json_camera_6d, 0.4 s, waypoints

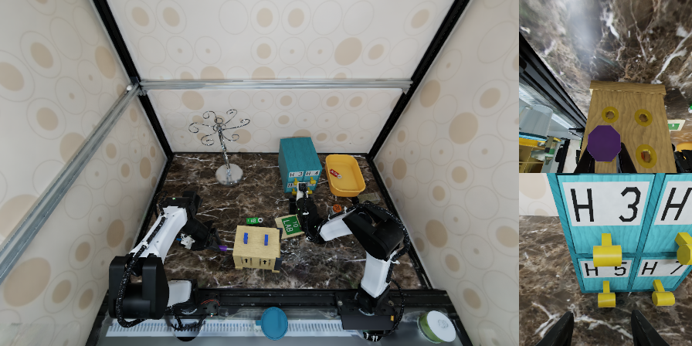R 167 103 966, -8 -50 86, 100 -5 7, 50. L -151 264 775, 51 65 56, 10 -69 72, 17. Camera 883, 1 -65 -76
{"right": {"position": [0.167, 0.103, 0.966], "rotation": [-0.005, -0.865, -0.501, 0.997, -0.046, 0.070], "gripper": 0.050}, "left": {"position": [-0.151, 0.264, 0.775], "rotation": [-0.858, 0.308, 0.412, 0.095, -0.692, 0.716], "gripper": 0.017}}

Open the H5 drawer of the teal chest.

{"right": {"position": [0.172, 0.124, 0.993], "rotation": [-0.043, -0.887, -0.460, 0.996, -0.075, 0.052], "gripper": 0.050}, "left": {"position": [-0.151, 0.264, 0.775], "rotation": [-0.858, 0.309, 0.411, 0.095, -0.691, 0.717], "gripper": 0.000}}
